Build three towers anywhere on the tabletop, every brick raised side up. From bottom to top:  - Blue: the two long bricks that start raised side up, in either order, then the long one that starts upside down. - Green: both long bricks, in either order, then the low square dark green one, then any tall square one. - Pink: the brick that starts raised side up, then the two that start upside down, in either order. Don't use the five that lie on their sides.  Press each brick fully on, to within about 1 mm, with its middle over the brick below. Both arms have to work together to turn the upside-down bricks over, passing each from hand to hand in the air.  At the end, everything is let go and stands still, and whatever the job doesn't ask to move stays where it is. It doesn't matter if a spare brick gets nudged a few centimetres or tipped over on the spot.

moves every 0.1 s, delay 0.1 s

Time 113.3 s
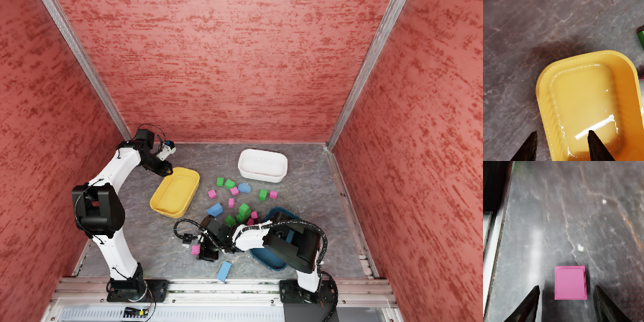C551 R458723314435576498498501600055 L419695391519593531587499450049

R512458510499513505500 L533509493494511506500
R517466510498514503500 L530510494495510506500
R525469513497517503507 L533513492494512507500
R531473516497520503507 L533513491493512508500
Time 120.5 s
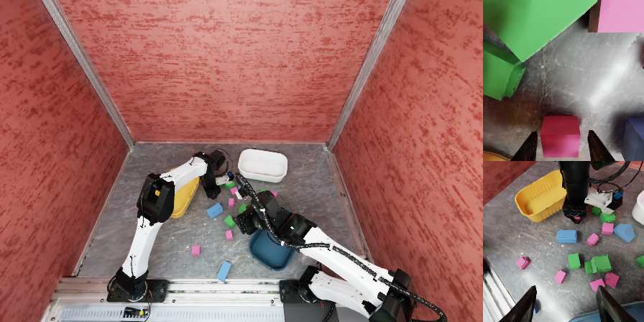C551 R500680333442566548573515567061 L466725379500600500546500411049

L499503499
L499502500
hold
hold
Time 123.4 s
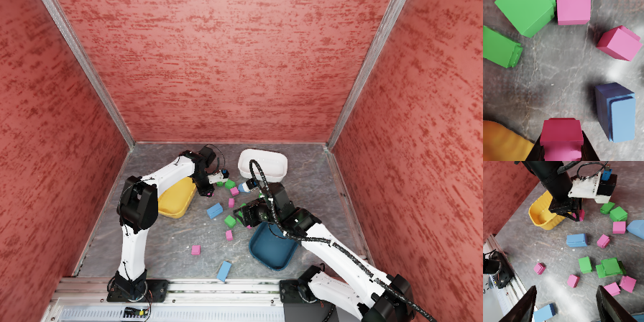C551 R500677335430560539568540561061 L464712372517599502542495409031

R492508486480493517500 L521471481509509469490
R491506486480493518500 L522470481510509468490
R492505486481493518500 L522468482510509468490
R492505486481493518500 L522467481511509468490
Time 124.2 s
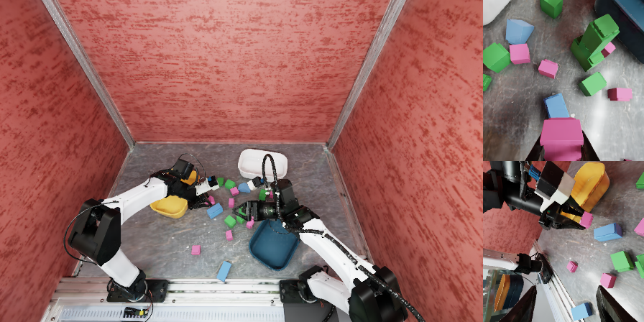C551 R497678335412543519547577544061 L469702355563577508528488405031

R495501487481493519500 L520462478511510467490
R494499487481493519500 L519461477511510467490
R495498488482493518500 L518460477511510466490
R495498488482493518500 L517459476511510466490
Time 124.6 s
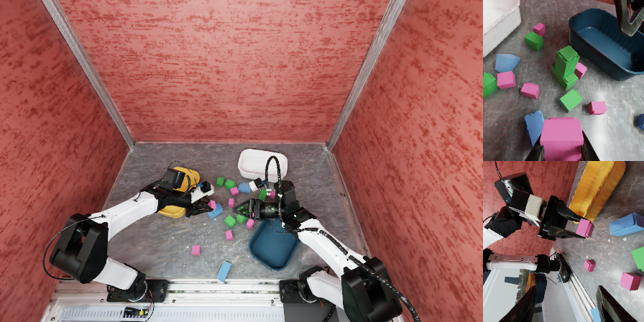C551 R496679334405529512532590530061 L472696347581558509519488403031

R497497489484494517500 L516459477511510467490
R497497489485494516500 L515457477512510468490
R498496490487494515500 L514457479512510471490
R498495491488495514500 L513458479512510473490
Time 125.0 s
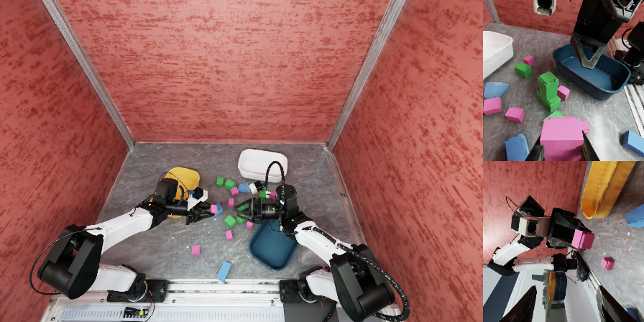C551 R495679333401515506516597516061 L475691341594534508512488401031

R499495491489495512500 L513460480512509475490
R500494490491496512500 L513463479512509477490
R496494490493496509500 L515468483511508480490
R491496490495497507500 L518473487510507483490
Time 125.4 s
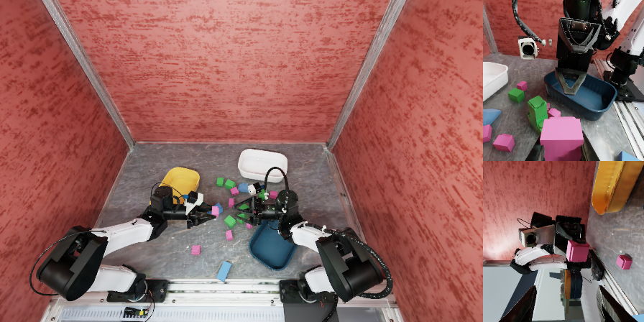C551 R494678334400503503503600504061 L479684336599512504505493400031

R486497491497497504500 L513478490508505488490
R483500492498498502500 L507482492507504491490
R481503495 L502485495506502494490
R480502499 L501491496505501496490
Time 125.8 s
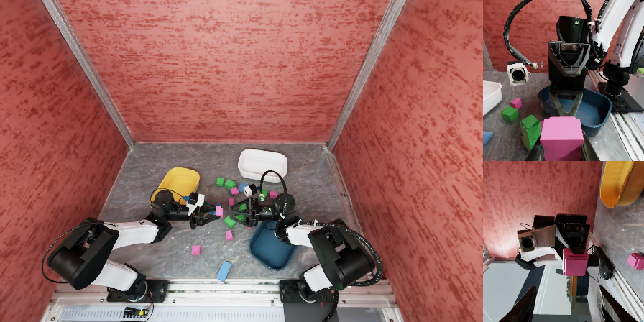C551 R490677331400499499499600503061 L482680334600505501501496400031

R484502501 L501495496504501497490
R486503502 L501496496503501498490
R488504501 L500497496502501499490
R488505500 L500498498
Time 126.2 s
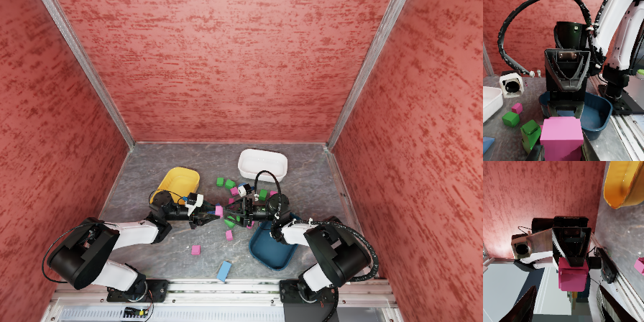C551 R484676331400498499498600503061 L483678334600502501501499400031

R489505500
R492505500
R491505500
R491505499
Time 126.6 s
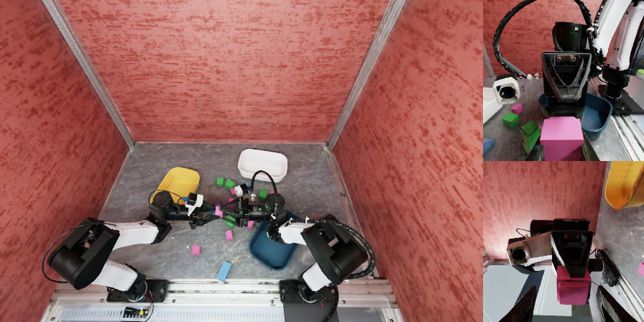C551 R482676331400498500498600503061 L483678333600502501501499400031

R491506499
R495506499
R497507499
R498507499
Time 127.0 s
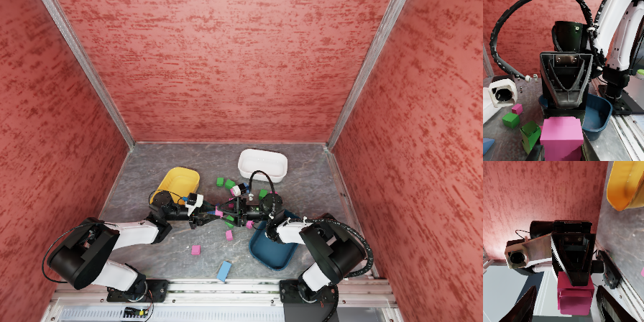C551 R480676332400498500498600503061 L483678333600502501501499400031

R498507498
R498507498
R499506498
R499506499
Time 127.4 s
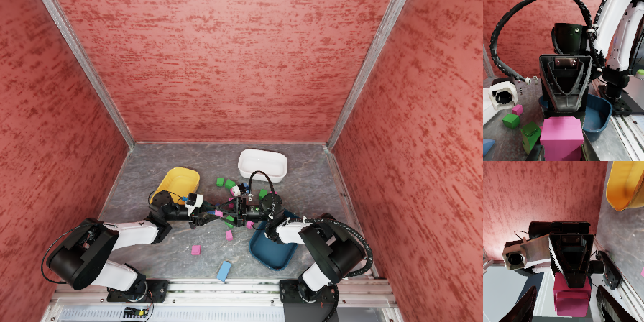C551 R480676332400498500498600503061 L483678333600502501501499400031

R500505499
R500504499
R501503499
R501502499
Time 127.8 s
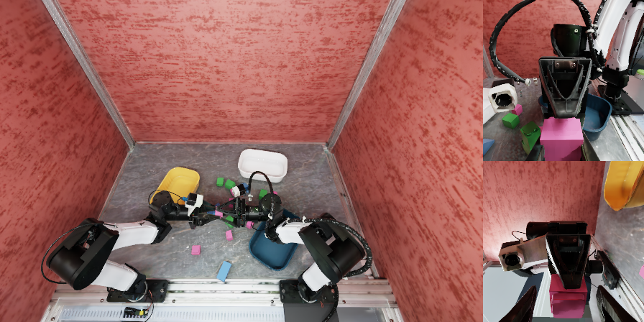C551 R479677332400499500499600502061 L483678333600502500501499400031

hold
hold
hold
hold
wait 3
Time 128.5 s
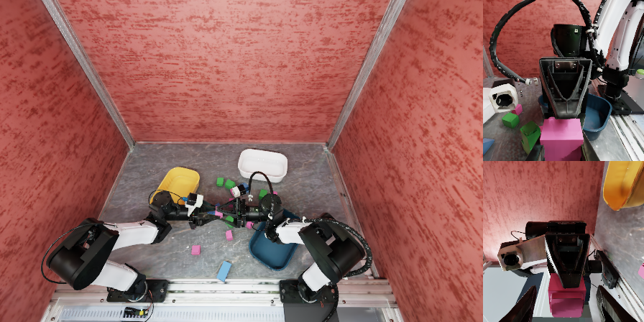C551 R479677331400499500499600502061 L483678333600502500500499400031

hold
hold
R500499500500500500460
R500499500500500500460
R500499500500500500460
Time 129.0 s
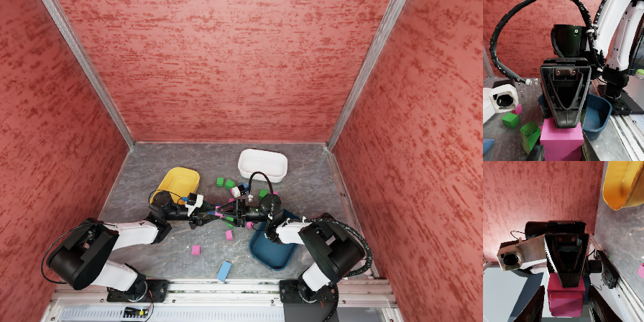C551 R479678331400500500500600502037 L483678333600502500500499400031

R500499500500500500469
R500499500500500500470
R500499500500500500470
L500500500500500499522
L500500500500500499522
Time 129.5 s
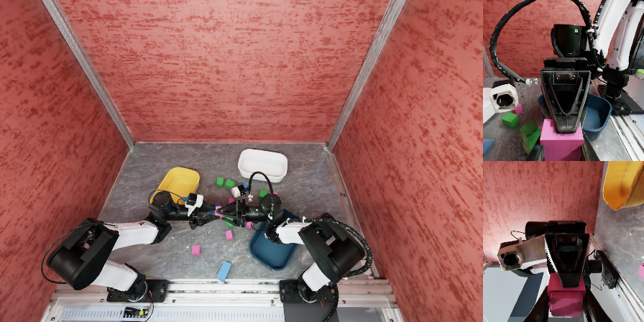C551 R479678331400500500500600502031 L483678333600502500500499400032

L500500500500500499520
hold
R500498499
R500498500 L500502500
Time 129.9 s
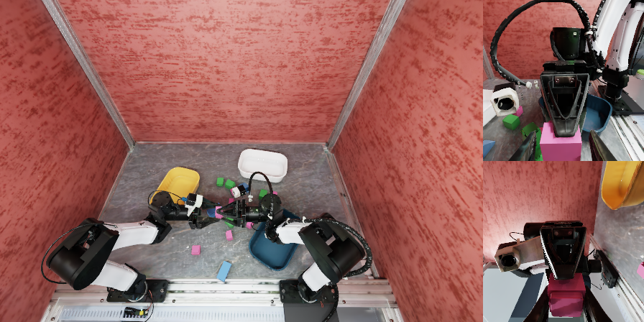C551 R479678331400500500500600501031 L483677333600501500500500400052

R510500499501500499490 L487503501498500500500
R519502498501500497490 L473502501497500500500
R514508495501500492490 L468501506490499500500
R504513493500499487490 L470496508485499498500
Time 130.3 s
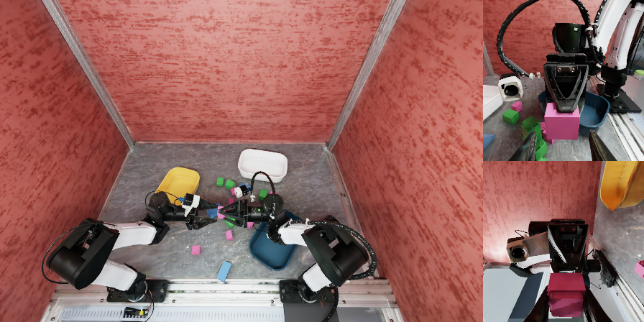C551 R482678331400501502501600502031 L478679334600502501502496400052

R493521490499498481490 L477494509482500497510
R487525492498499478490 L479495511479500497510
R484527493499500475490 L481498515477499497505
R484531494498502472490 L481498518476499497500
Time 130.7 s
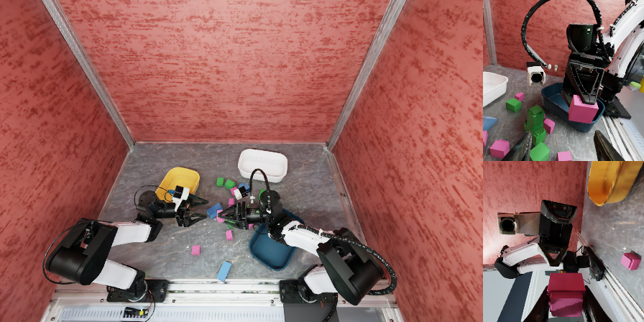C551 R480680328401516500516599504031 L470679338600500504504478402061

R485533494498502470490 L482496521476498497500
R486532494499503469490 L483494523477498497500
R487532494500503469490 L484493523478498497500
R487535495499503468490 L484495524477498497500
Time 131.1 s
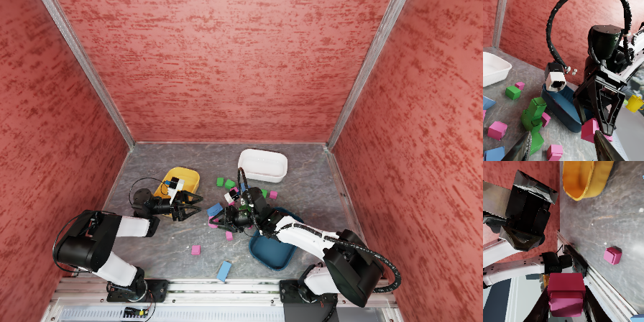C551 R474686325408540499540591505031 L465679343600498507505455411061

R489537495499503467490 L483495524476497497500
R490535496499504467490 L482495525476497497500
R490532495500504468490 L482496525476497497500
R491531495500504468490 L482497525476497497500
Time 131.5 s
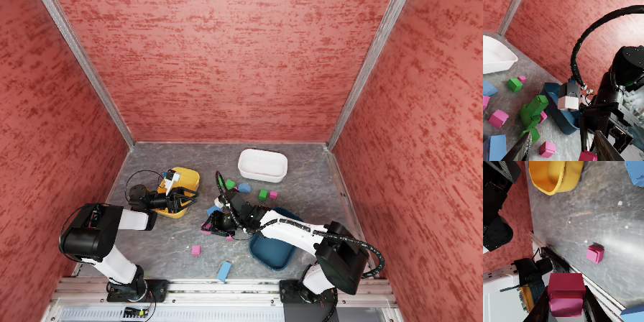C551 R467694322424565500565576505031 L460679350599498510506435424061

R492530495500503468490 L482498525476497498500
R493530494500503468490 L482497524476497498500
R494530493500504468490 L482499525474497498500
R496530492500504468490 L482502526472497497500
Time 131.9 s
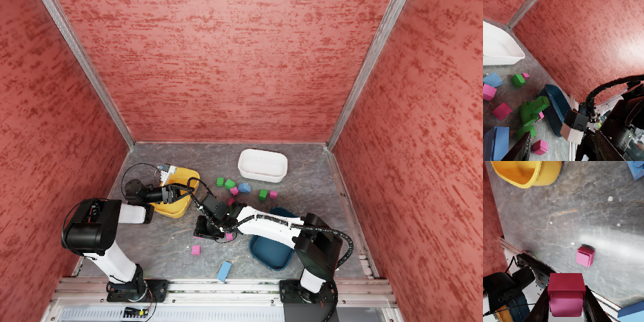C551 R459701319447585501585553508031 L454677358599498513507419441061

R498530492499505468490 L482504526471497497500
R500530492499506467490 L482504525471496497500
R504529492499506468490 L487503518479497498500
R508528492499505470490 L492503511486498499500
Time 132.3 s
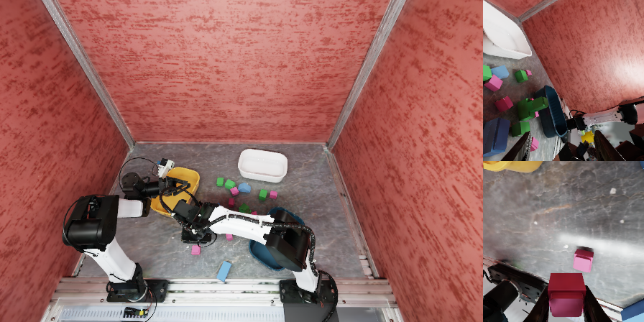C551 R452707317470595502595530509031 L449678364599500517506408462061

R513525493499505473490 L496503506491499499500
R516522494499505479490 L497501506494499499500
R517519495499505484490 L497500506497499500500
R517516495499505487490 L497500506
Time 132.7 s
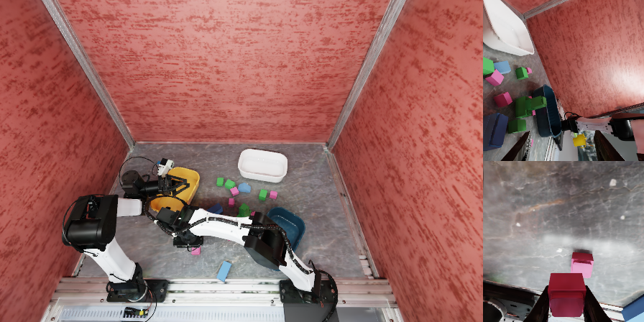C551 R452712315485599503599514508031 L449678364599500517505405468061

R512515497499504490490 L497499505
R509516497499504491490 L498500503
R508517496499503491490 L499499501
R507515497500503492490 L499499501
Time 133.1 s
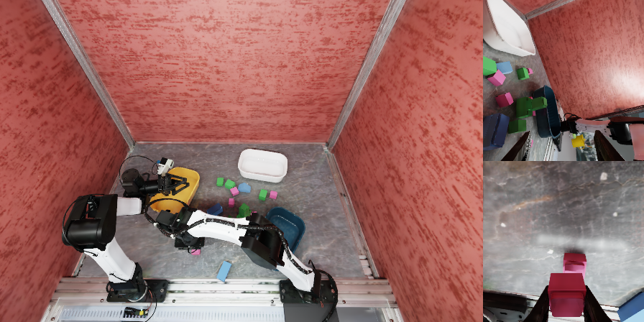C551 R453715314491600502599509507031 L448679366598500518506405470061

R507511497500503493490
R508508498500504494490 L500498500
R508507499499504494490
R508507499499504494490
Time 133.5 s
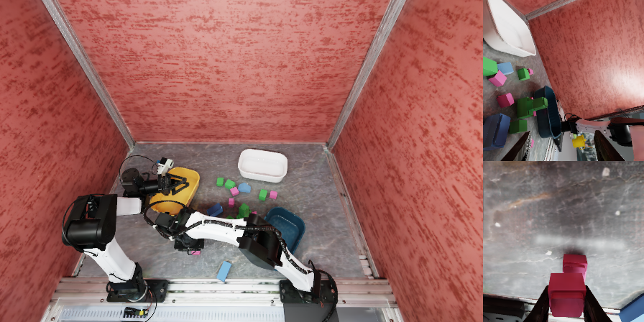C551 R453716314492600503599508507031 L448679366598501518506405469061

R508507499499503494490
R508507499499503495490
R506505499500502496490
R504502499
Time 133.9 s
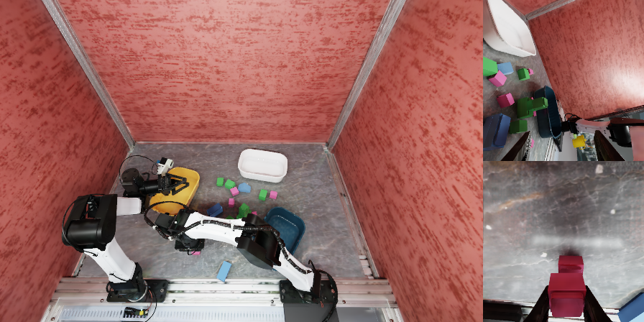C551 R455718314496600502600504505031 L448679366598501518506405469061

R502501499
hold
hold
hold
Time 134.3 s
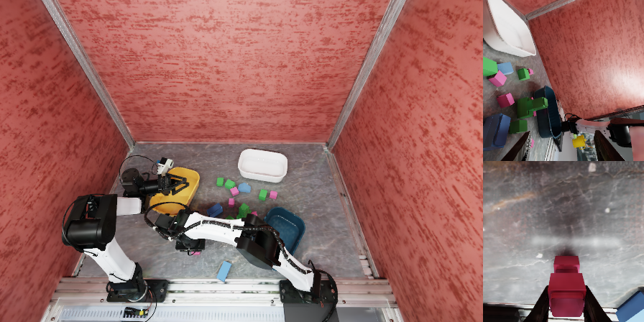C551 R455718314497600503600503504031 L448679366598501518506405469061

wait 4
R499500499
R498500498500498501490
R498501498
R499502498500499500490
R499504499
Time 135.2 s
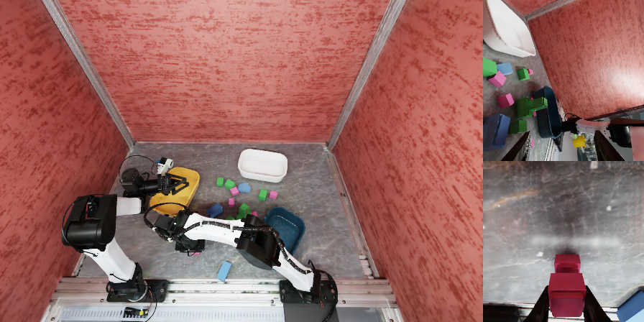C551 R455718313497600503600503504031 L448678366598500518506405469061

R500506500499499499490
R500508500
R501508500
R500507500499499499490
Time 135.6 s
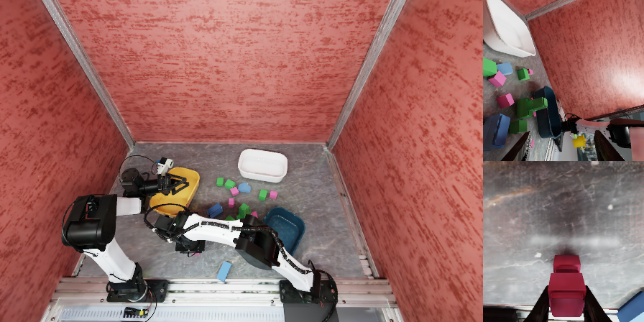C551 R455719313499600502600501504031 L448678366598500518506405469061

R500506500
R501508500499499499490
R501509500499499498490
R501507500
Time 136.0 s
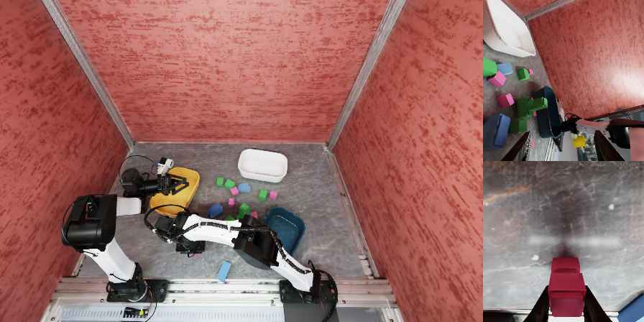C551 R456721313500600502600500504031 L448678366598500518506405469061

R501506500
R501506500
R501506500
R501506500
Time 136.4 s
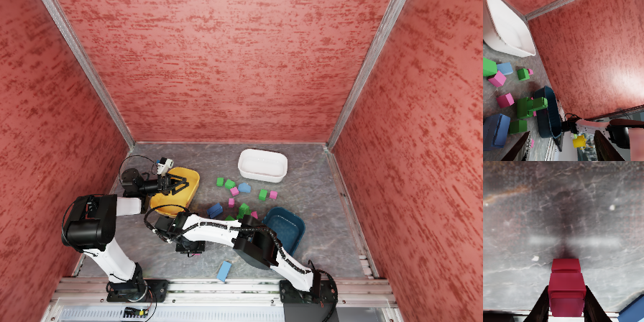C551 R456721313500600502600500504031 L448678366598500518506405469061

R501506500
R501506500
R501505499
R507515494496500496490
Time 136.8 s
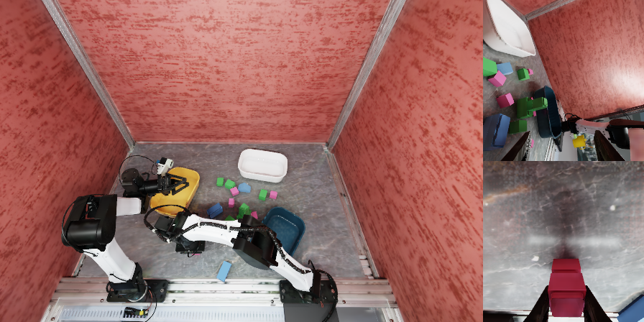C551 R456721313500600502600500505031 L448678366598500518506405469061

R513524488494500492490
R515526487493495492490
R517526487493489491490
R517526487493495491490
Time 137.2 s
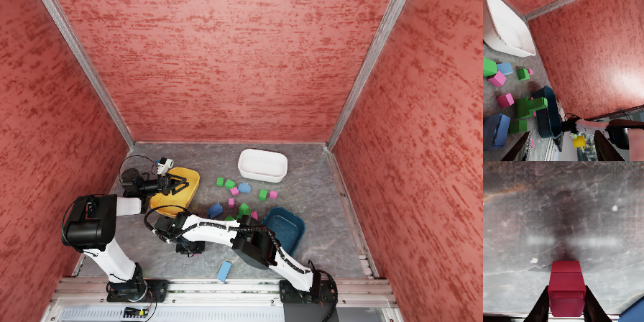C551 R456722313501600502600499507031 L448678366598500518506405469061

R516526487494503491490
R516527488494511491490
R516527487494516491490
R516527488494509491490
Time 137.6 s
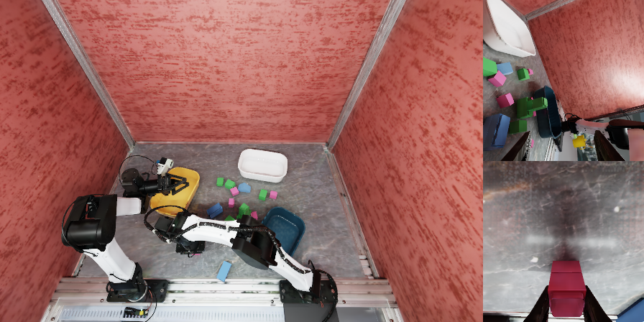C551 R456722313501600501600499506031 L448678366598500518506405469061

R517528488494500491490
R519531490494497490490
R520534492495498489490
R521536493496498489490
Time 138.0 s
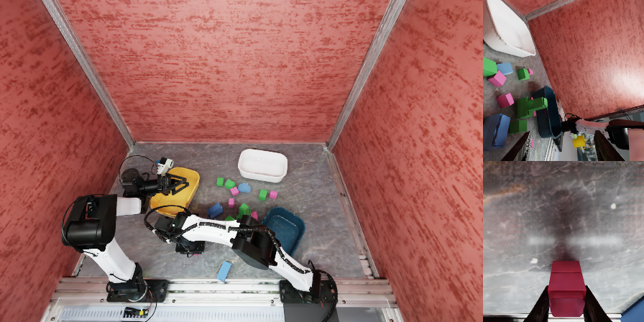C551 R456722313501600501600499503031 L448678366598500518506405469061

R521537494497499488490
R521537493497499488490
R520537492498499488490
R510518497499499495490
R500500501500499501490
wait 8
R500498500500500500523
R500493500500500500523
R500493500500500500523
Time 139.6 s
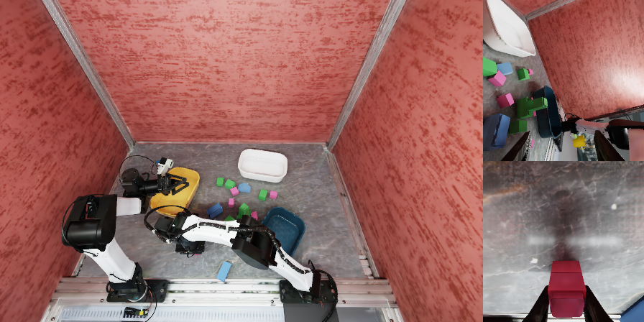C551 R456723313502600501600498503052 L448678366598500518506405469061

R499490501
R498489501
R499490501
R500491500
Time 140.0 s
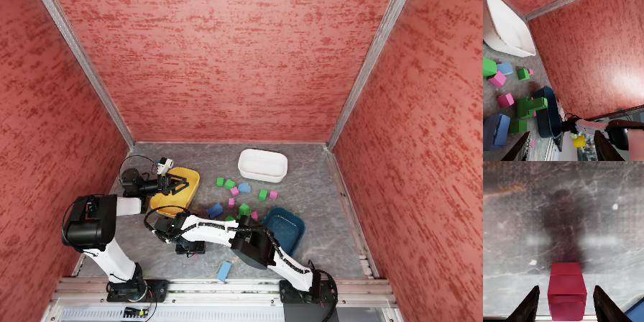C551 R455723313502600501600498503055 L448678366598500518506405469061

R500491500
R500475500500498501500
R501460499500496502500
R507460495500488502500
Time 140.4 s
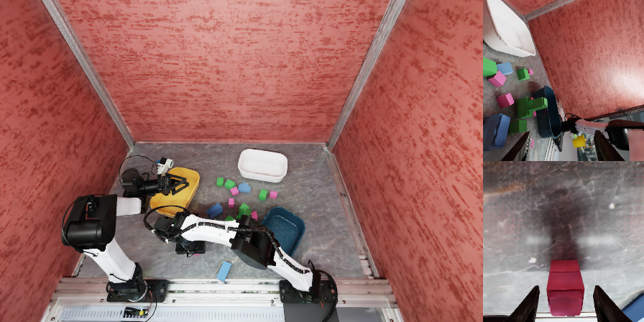C551 R455721313502600501600498504055 L448678366598500518506405469061

R517466490500481501500
R525474485500475501527
R528480483500472501527
R526487482500471502514
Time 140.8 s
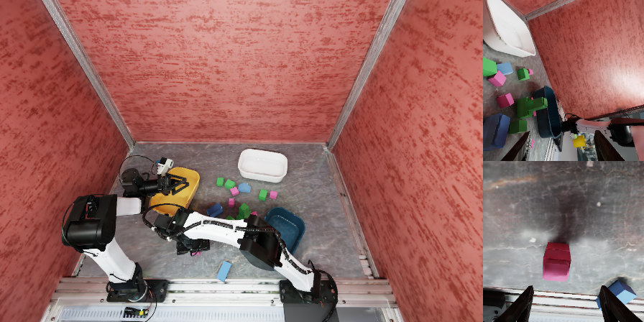C551 R462713310504600500597496524081 L448678366598500518506405469061

R521491483500470504500
R519493485500470505500
R517493485500470505500
R517493485500470506500
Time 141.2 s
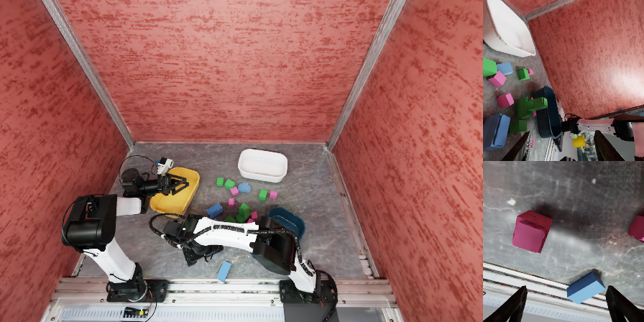C551 R470712305505600500588495547081 L448678366598500518506405469061

R517494484499469506500
R518495484499469506500
R517496484499470506500
R510496488499478506500
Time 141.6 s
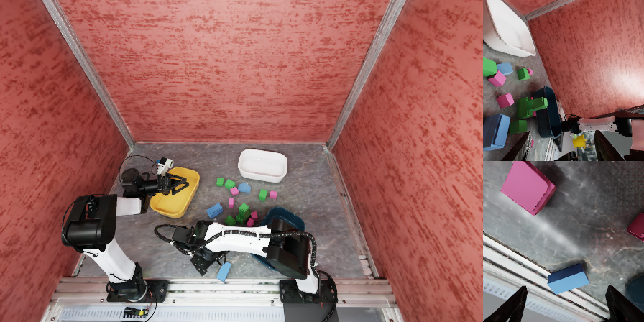C551 R478712301505600500571496571081 L448678366598500518506405469061

R508497489500480505500
R506498490499482505500
R509499489499482504500
R507497491499486504500
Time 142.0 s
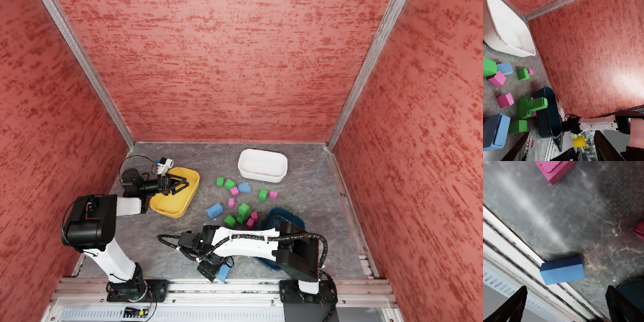C551 R483713298504600500554497584081 L448678366598500518506405469061

R504499493499489505500
R502501494499491505500
R502503494499492504500
R501504494499492504500
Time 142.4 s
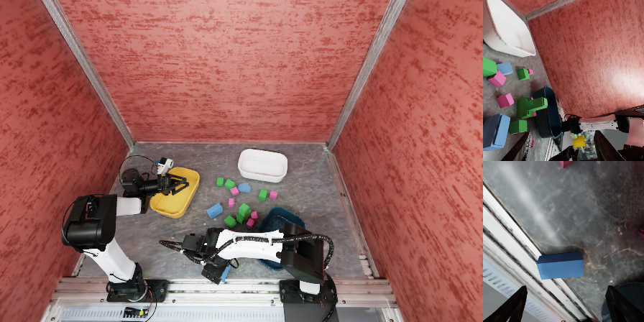C551 R485714297504600500546498589081 L448678366598500518506405469061

R501504494499492505500
R501502495499494505500
R499499496499496505500
R497496496499498505500
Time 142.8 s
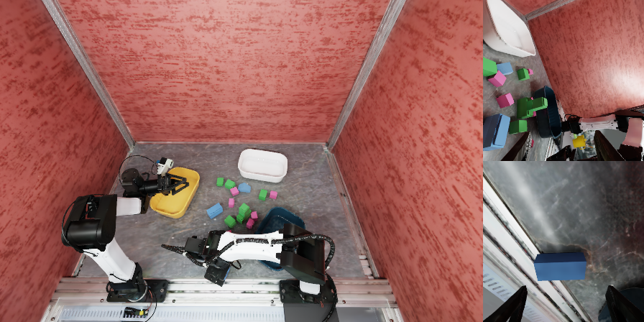C551 R486716296504600500540498592081 L448678366598500518506405469061

R497496496499499505500
R498496496499499504500
R498496496499499504500
R498497497499499503500
